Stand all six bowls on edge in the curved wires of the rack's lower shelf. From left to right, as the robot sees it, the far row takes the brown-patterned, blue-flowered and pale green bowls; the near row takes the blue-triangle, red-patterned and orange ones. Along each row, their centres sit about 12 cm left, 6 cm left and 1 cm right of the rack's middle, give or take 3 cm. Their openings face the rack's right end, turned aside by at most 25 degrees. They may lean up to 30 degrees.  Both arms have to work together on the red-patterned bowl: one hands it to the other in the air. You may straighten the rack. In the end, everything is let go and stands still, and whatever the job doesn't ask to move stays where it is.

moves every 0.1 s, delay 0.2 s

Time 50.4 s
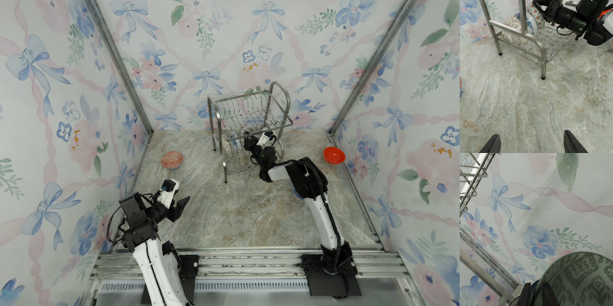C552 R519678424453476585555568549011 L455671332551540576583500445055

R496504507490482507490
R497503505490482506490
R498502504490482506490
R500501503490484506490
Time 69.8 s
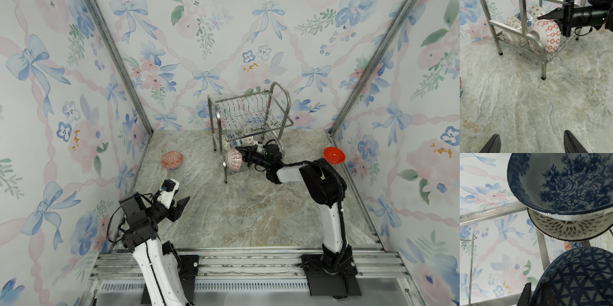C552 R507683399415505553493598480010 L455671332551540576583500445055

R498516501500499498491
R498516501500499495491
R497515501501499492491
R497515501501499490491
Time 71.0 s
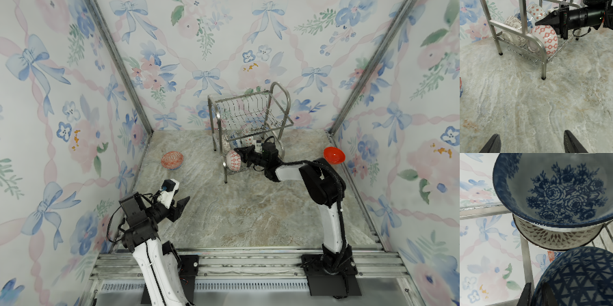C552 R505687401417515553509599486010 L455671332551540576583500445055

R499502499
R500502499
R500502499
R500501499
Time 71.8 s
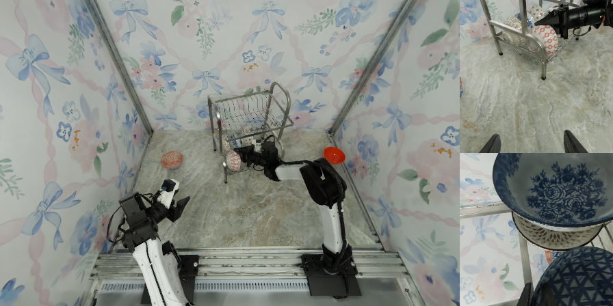C552 R505687400417517553511598486010 L455671332551540576583500445055

R501502499
R501502499
R501502499
R501505499497500497540 L487502514497495500500
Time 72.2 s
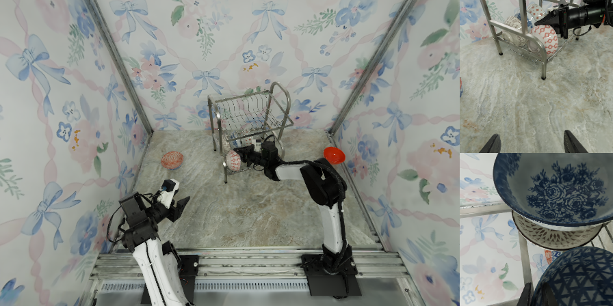C552 R505687400417517553512598486010 L455671332551540576583500445055

R501507499495501494540 L474504528494491501500
R501504499494500492535 L462508544489486500500
R500499501496500491508 L455508553487483500500
R502493496503498490500 L452508559488481500500
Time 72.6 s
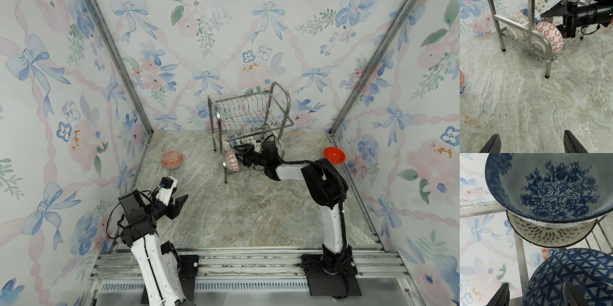C552 R505688400417522552515597483050 L452673336548544576586495448055

R505490489509497490500 L450509562488479500500
R510492478515494486500 L450511563488478500500
R514497469518491482500 L452513564488478500500
R514505465518490480500 L453513564489477501500
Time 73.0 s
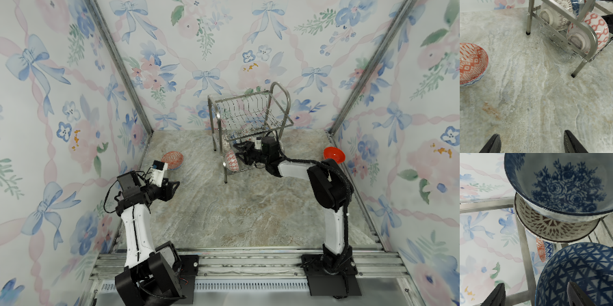C552 R506683398418526550523596487055 L439680352539557572592481465055

R512509466517489480500 L454515563489477500500
R507513465517488479500 L456517560490478500500
R503515463517488479500 L457519558490478499500
R499515457519486477500 L462519552492481499500
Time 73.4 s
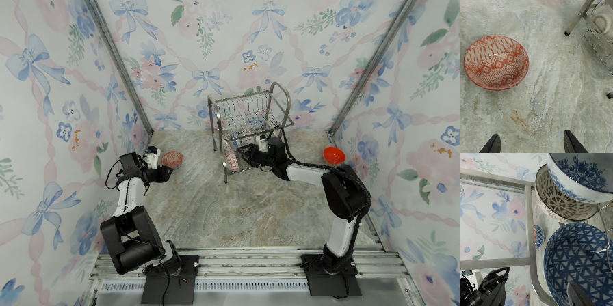C552 R511679389418531549539592507055 L426686371528567569596475486055

R497515454521485475500 L465518547493482499500
R497515453522485474500 L470516539494485500500
R497515453523485473500 L473514535495487500500
R499518453523485472500 L477512529496490500500
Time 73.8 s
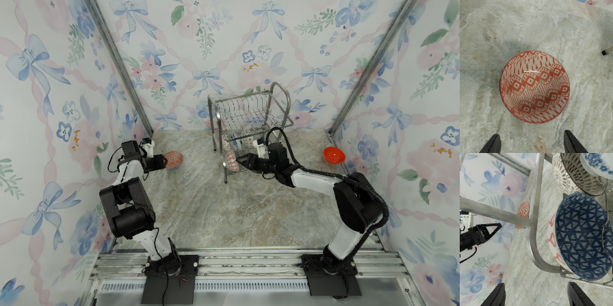C552 R510678375418538542552579532055 L416693387518573566596472505055

R500519454522485472500 L480511523497492500500
R501520454522485472500 L487509513497494500500
R502521455522486472500 L492507506498496500500
R503521455522486472500 L495505502498497501500
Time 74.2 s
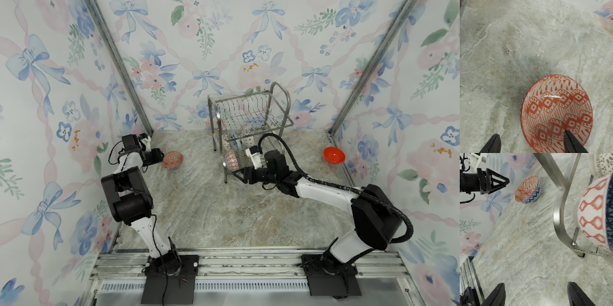C552 R507676358419546538559555559055 L409696396513575565595471514055

R505521456522486471500 L496504501
R506520457522486471500 L496504501
R508520458523486471500 L496504501
R509520458522486472500 L497504502
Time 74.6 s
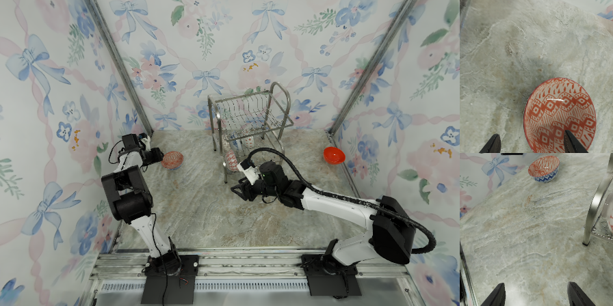C552 R505676342423554535554526580055 L409696397512575565594471516055

R509520459522486472500 L498503501
R509519463521487475500 L499502501
R508517467519489477500
R506513474516491482500
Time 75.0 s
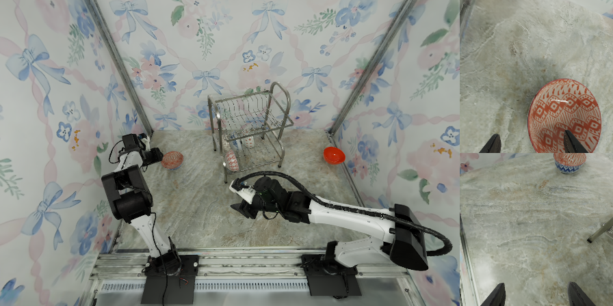C552 R505675325429562534540496592055 L408697397510576564594472518055

R503509479513493486500
R502507490509497491500
R502505499505500495500
R501503505503502497500
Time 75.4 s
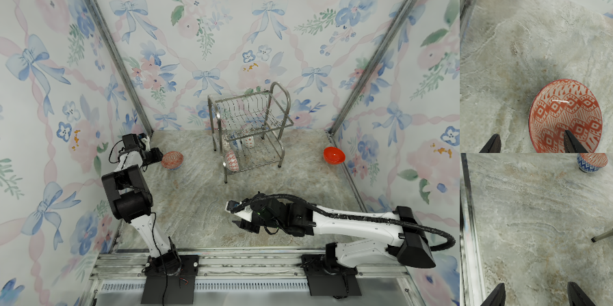C552 R505677314434567533524477594055 L408697397510576564594472518055

R500502506502503498500
R499502506502503498500
R499502506502503499500
R498502504
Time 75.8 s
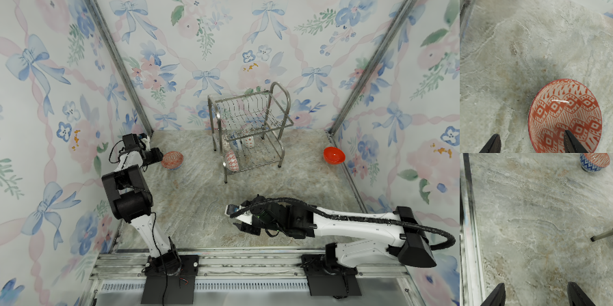C552 R506678314435568534522474594055 L408697397510576564594472518055

R498504503
R497503501
R497503500
R497501500
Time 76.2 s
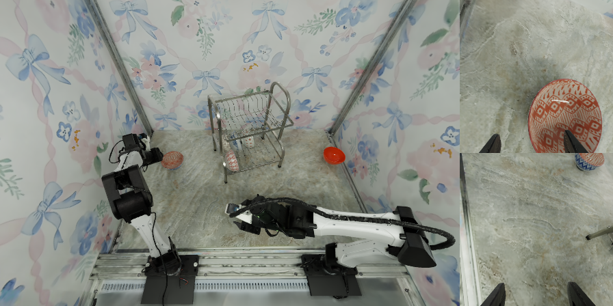C552 R506678315437568537524472593055 L408697397510576564594472518055

R498499499
R498498499
R498499499
hold
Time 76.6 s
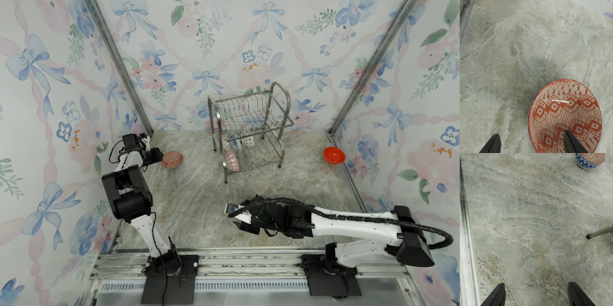C552 R506679315437568537524472593055 L408697397510576564594472518055

hold
hold
hold
hold
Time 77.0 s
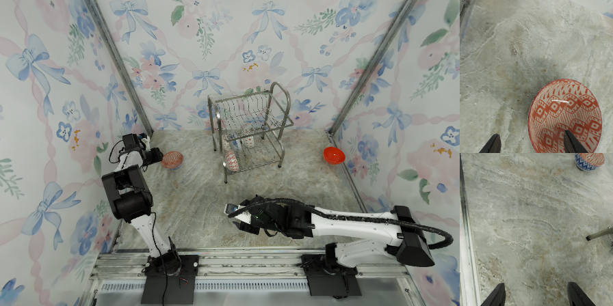C552 R506678315437568537524472593055 L408697397510576564594472518055

L500510508501500500500
L501520516503500501500
L503531521
L504535521
L504532516502499501500
L502529512
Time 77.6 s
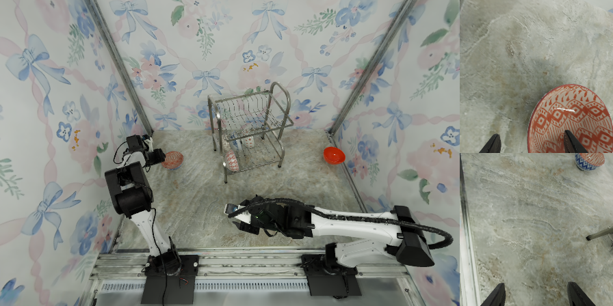C552 R506678315437568537524472593055 L409704401512576564594472517055

L501524506500498501500
L501520503
L501514500
L500509498
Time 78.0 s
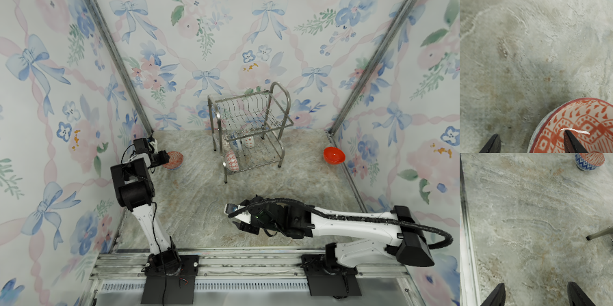C552 R506678315437568537524472593055 L411713405512576564594471516055

L499507497
L498507496
L498507496499499501460
L498507496499499500460
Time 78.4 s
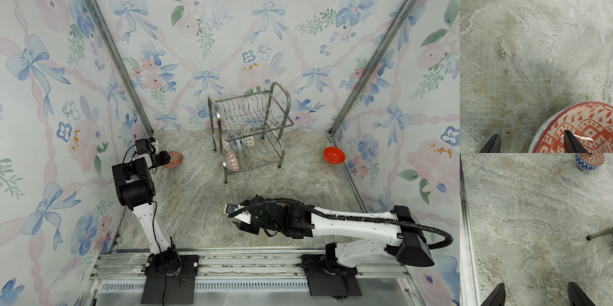C552 R506678315437568537524472593055 L411714406512575565594471516055

L499506496499499500463
L499504497499499500483
L499503498499500500488
L499503498499500500488
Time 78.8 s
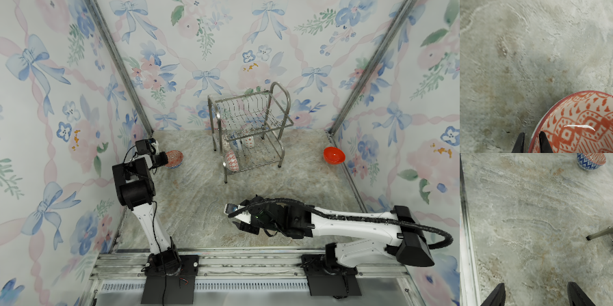C552 R506678315437568537524472593055 L411715405511575565594472517012

L500503498499500500488
L501489493498501500490
L501475489496502499490
L505472488498508500490
L510469489500513501490
L519467489503519502490
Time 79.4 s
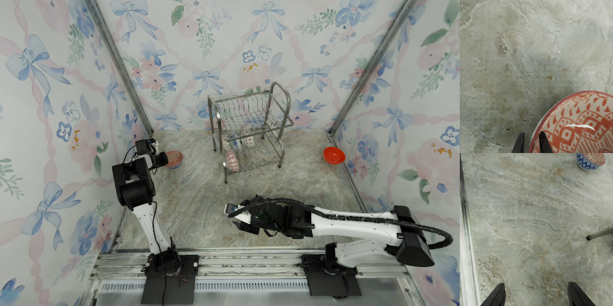C552 R506678315437568537524472593055 L412715404512577563594471517012

L527464487505523501490
L541462481506527501490
L554460475506530500490
L567460469506533499490
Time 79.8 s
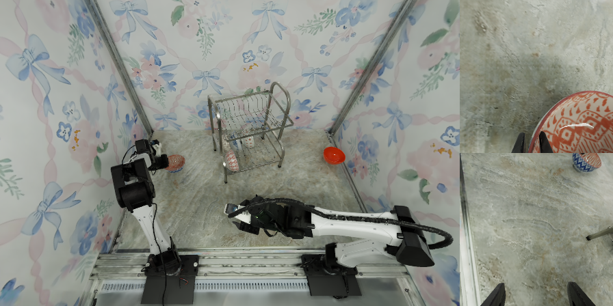C552 R506678315437568537524472593055 L416714398519581556596474506012

L575461468506534497490
L576463464506534496490
L574465462505533496490
L572466460505532495490
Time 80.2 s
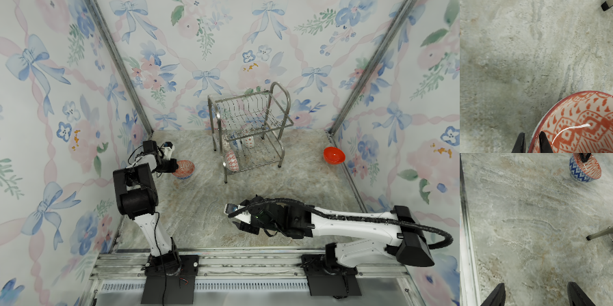C552 R506678315437568537524472593055 L434709388533581548594474478012

L572467459505531495490
L572468457504530494490
L572469456504530494490
L571470456503530493490
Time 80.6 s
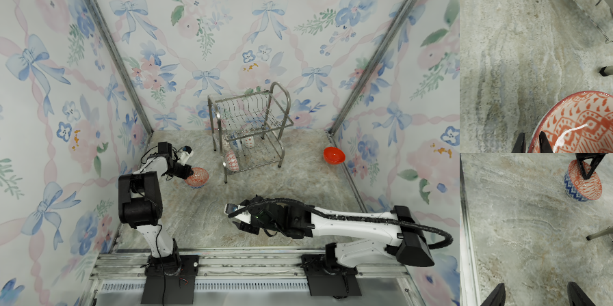C552 R506678315437568537524472593055 L455705376546582535583474451012

L570470455503529493490
L568471455502528492490
L566471454502527492490
L560472457502525492490
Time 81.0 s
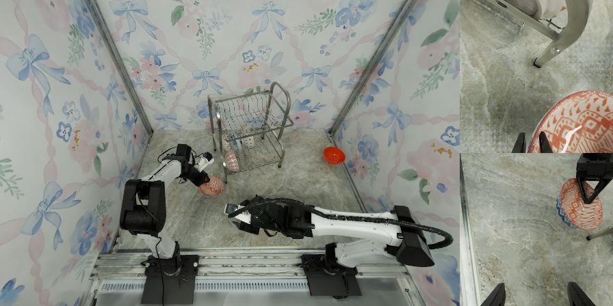C552 R506678315437568537524472593055 L477701364555581519564473428012

L555473459502523492490
L547474464501520492490
L541473468501518491490
L534473475502514491490
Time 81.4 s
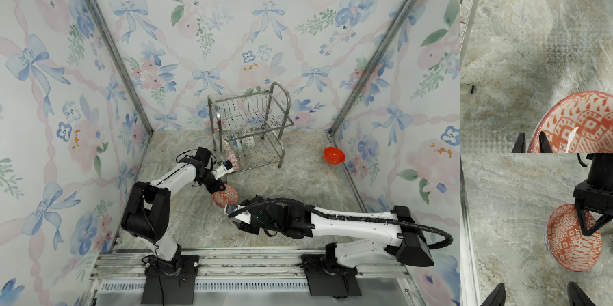C552 R506678315437568537524472593055 L495699352559581504544473414012

L530472480502512491490
L522472488502509492490
L516472494502506492490
L511473499502504492490
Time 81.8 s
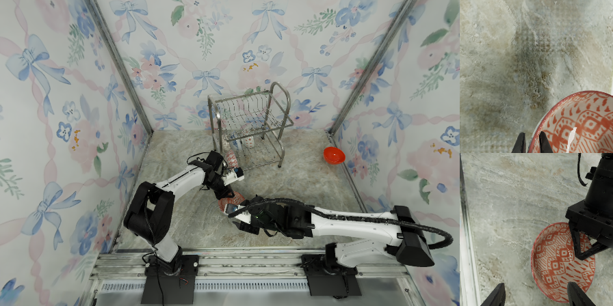C552 R506678315437568537524472593055 L504699344559580495531471409012

L509475499502503492490
L508476498502503492490
L508476498501503492490
L508477498502502492490
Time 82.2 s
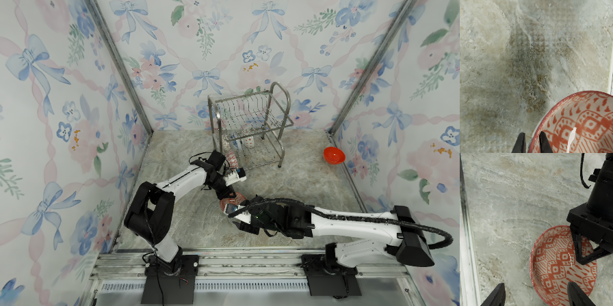C552 R506678315437568537524472593055 L505698343560580495529472409012

L506482499502502494490
L504490498501501496490
L502497499
hold
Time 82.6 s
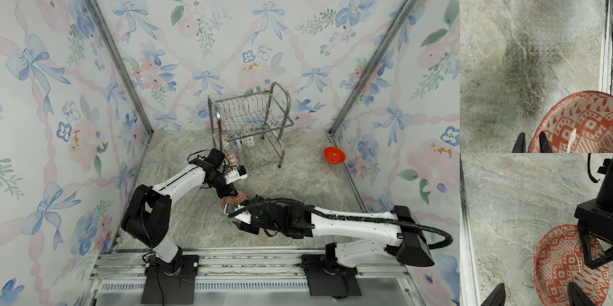C552 R506678315437568537524472593055 L507692343564576495526472408012

L499502500
L499502501
L499502501
L500502500
L500502500
L499502500
L499502501
L499502501
L500502500
L500502500
L500502500
L499502501
L499502501
L499502500
R487500504497499506500
R475500508495498513500
R472510512496499511500 L499502500
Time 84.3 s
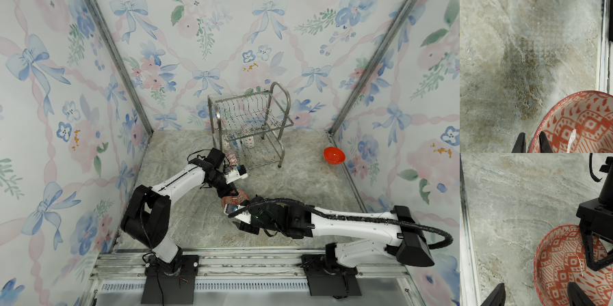C552 R505678315436568537524472593055 L507692343566575494525472407012

R476518515498500508500 L499502500
R484524513499501504500 L499502499
R489525512 L500502499
R493519510499501502500 L500502499
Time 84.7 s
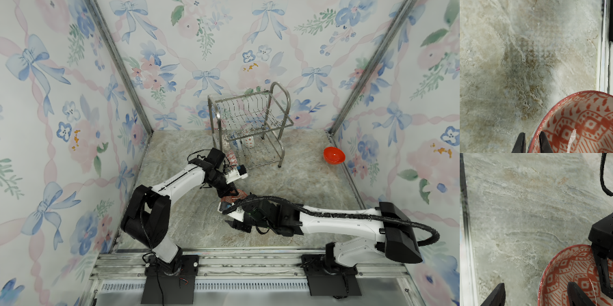C552 R498683317432565534525477594055 L507691343566575495525472407012

R496514509500501501500
R498508507
R501505505
R502503505
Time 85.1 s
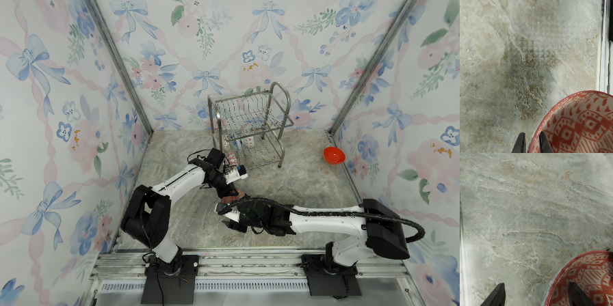C552 R495689319432565534525478594055 L507692343565575494525471407012

R503503505
R503504504500500501460
R503504504500500501460
R503504503500500500463
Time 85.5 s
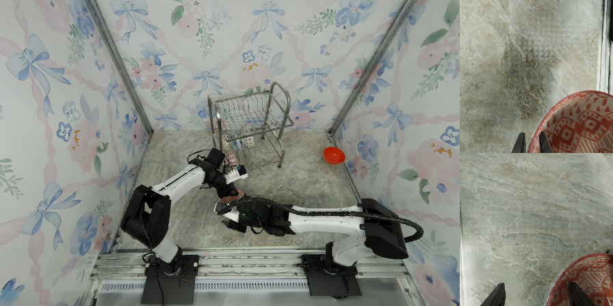C552 R495689319432565534525478594046 L507692343565575495525472407012

R501503498499499500484 L501498502
R499501497500498499488 L501498501
R499501496500498499488 L502498499
R499501496500498499488 L502498499
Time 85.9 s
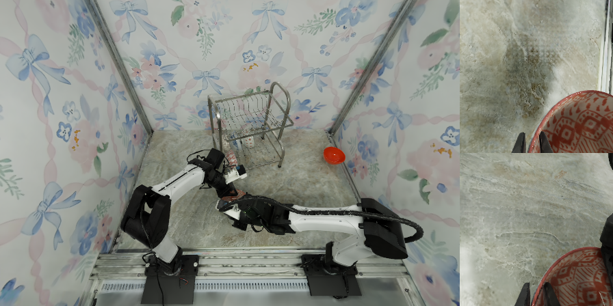C552 R496690322432564536528478593012 L507692343565576495527471408012

R500501497 L502498499
R500501497 L502498499
R500501497 L501498499
R499501497 L501498499
R500501497 L501499499
R500501497 L501498499
R500501497 L501498499
R500501497 L501498500
R500501497 L501499499
R500501497 L501499500
R500501497 L501499500
R500501497 L501499499
R500501498 L501499500
R500501498
R500501498
R500501498 L501499500
R499500498
hold
L501499500
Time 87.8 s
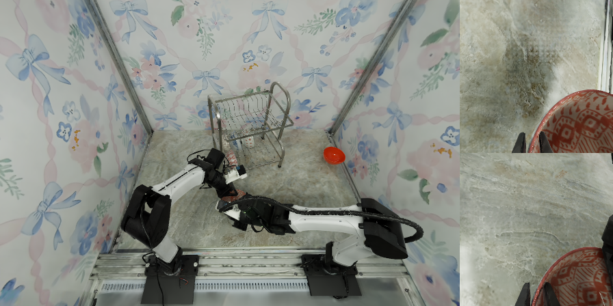C552 R496690321432565535527477593012 L507692343564576495526471408012

L501499500
L501498500
L501498500
L501498500500500499532
L502498501500500499532
R499498502 L500500502499498500525
R499491515502507505490 L495505503498495504500
R499488520504509506490 L493508502497494505500
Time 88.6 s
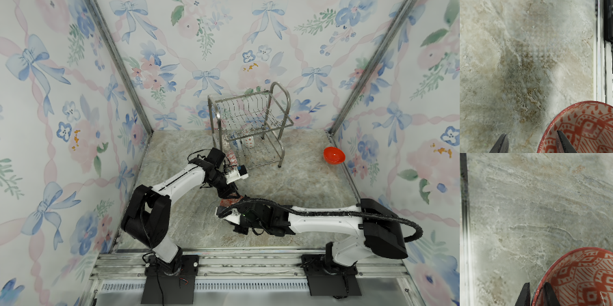C552 R496693316433569527518480596012 L509690342568573493520472406042

R498488518504509506490 L493508502497494505500
R499489517503508505490 L493508502498495505500
R500492513502507504490 L487497499497497505512
R501494508501504502490 L482486496495499505512
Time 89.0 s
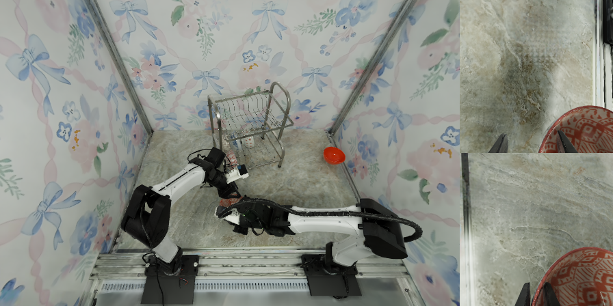C552 R496692317432567529520479596012 L509690343568573493522472407043

R500496503 L481472500497499503507
R500498501 L481461507
L483462508504497498500
R500498499 L483466506507495496500
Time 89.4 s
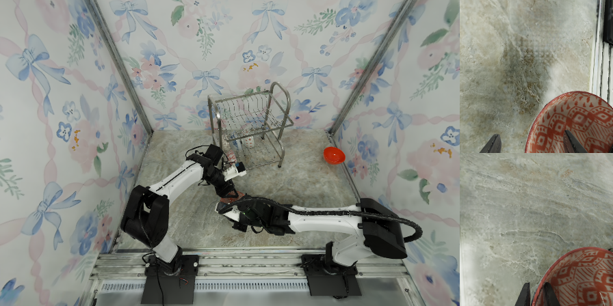C552 R496691320432565533525478594012 L505686344565576493526469408055

R503493503496503507490 L475472499510491493500
R506487506492506513490 L468475496512487491500
R512483512488510519490 L454481489513483490500
R515480515486511522490 L448483486515481488500
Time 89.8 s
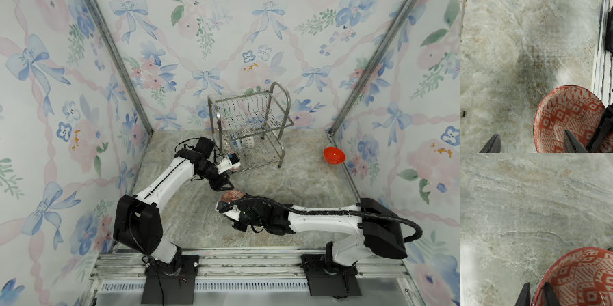C552 R496690321431564534528480594012 L499676346567574504532476408055

R513478520484512525490 L444486483516479487500
R510477523483512526490 L444488481518479487500
R507475528481512528490 L449492480518479488500
R506473531481512529490 L453494480519479489500
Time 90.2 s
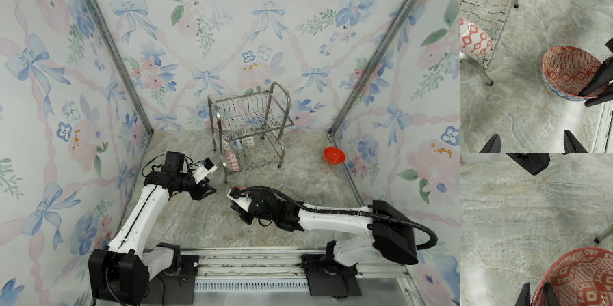C552 R503686329426555538545498589012 L479673341569565533553486416055

R505471533481512530490 L463496483518482492500
R504471534481511531490 L469497485517484493500
R504472534481511531490 L478498489514488495500
R504476536481510531490 L481502491511489497500
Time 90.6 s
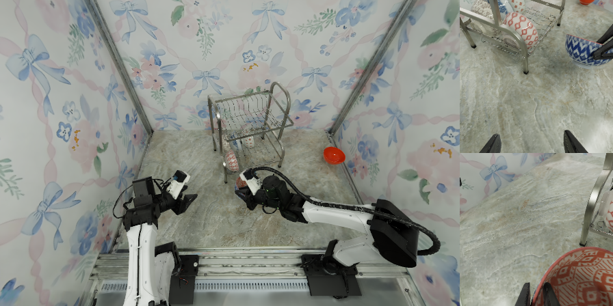C552 R507680342421543545558527577012 L461672335558551564576495435055

R504481536481509530490 L493501493508496498500
R505481537482509530490 L500500495505500498500
R504479535484508528490 L505499497503503498500
R503477533487507527490 L505500498502503499500
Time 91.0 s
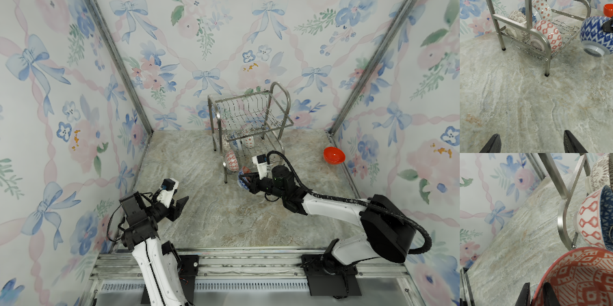C552 R512675356420529552559556559012 L454672333548543577585500447055

R500478528491505522490 L504500498502503499500
R499480524493503518490 L504500498502503499500
R496484514497500512490 L503500499
R494486506499498508490
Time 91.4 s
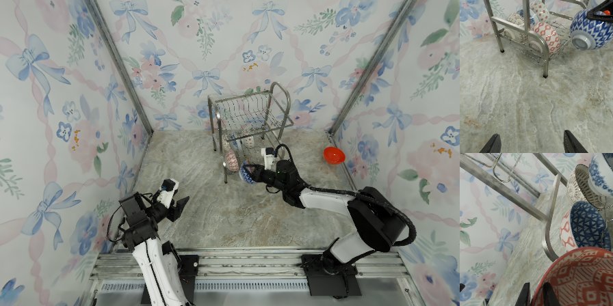C552 R516673367422521559551575542012 L455672332550541576584499446055

R492489501501497505490
R492491500501496504490
R492491500502496503490
R492492500502496503490
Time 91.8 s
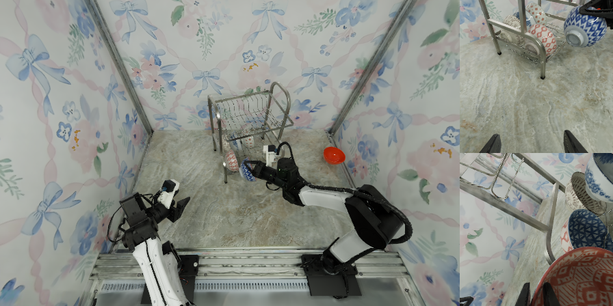C552 R516671369422518561547580538012 L455672332551540576583499444055

R493493500502497502490
R496496500
R498498499
hold
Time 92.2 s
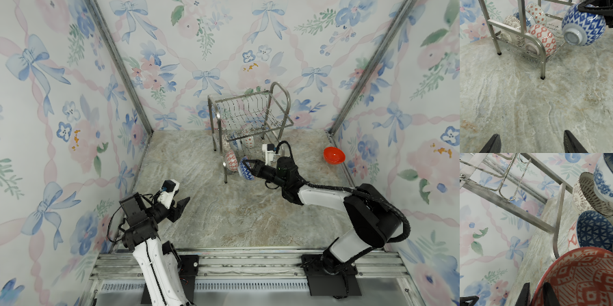C552 R515669370420515559544580540012 L455672332551540576583500444055

hold
hold
R504498514493502508490
R509495529487504517490
R514496541483505521490
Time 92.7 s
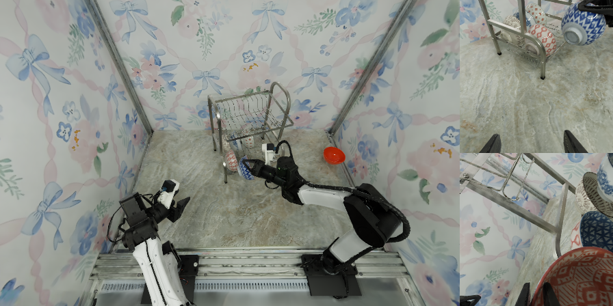C552 R514669370420514558543581540012 L455672332551540576583500444055

R517497545482506522490
R513497538484505519490
R507497532486503516490
R503501526488501513490
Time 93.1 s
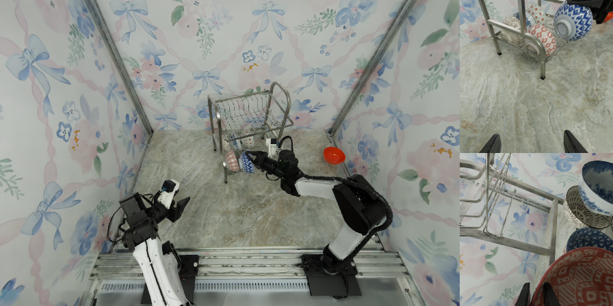C552 R518669383422510562531592524012 L455672332551540576583500444055

R502505524488500511490
R501513523487499508490
R499518523486498506490
R496522521485496503490
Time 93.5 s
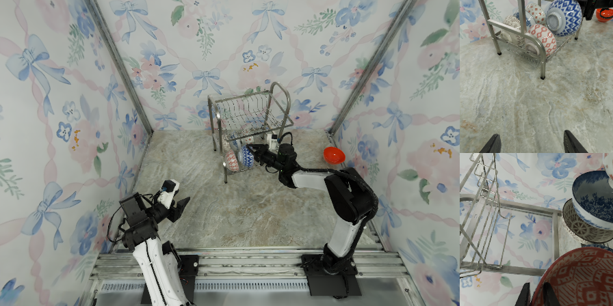C552 R519670392422507563519597513012 L455672332551540576583500444055

R495526518483494501490
R494530512481493498490
R493533507480492496490
R492531503482493495490
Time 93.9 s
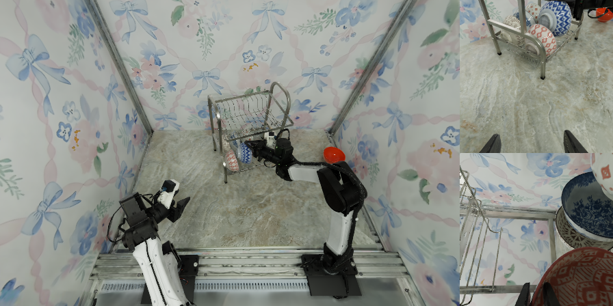C552 R518673400420509559514599504012 L455672332551540576583500444055

R492528501485494496490
R494527499489496498490
R496526498492498499490
R498527497493499499490
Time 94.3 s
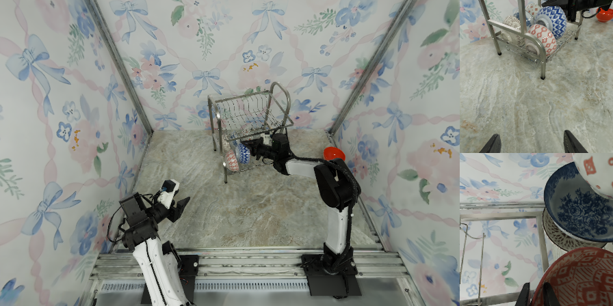C552 R515677403416516552516599494012 L455672332551540576583500444055

R499524496495499499490
R500521496497499499490
R500520495497499499490
R503521496497499497490
